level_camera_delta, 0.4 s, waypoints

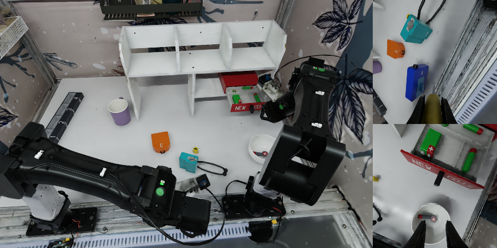R 270 521 487, -19 88 43, 87 -5 49, 25. L -54 574 236, 2 85 53, 42 48 -77, 19. Camera 712, 0 76 65, 100 1 0

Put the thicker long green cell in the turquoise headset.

R506477565516531510501 L500500500500500500481
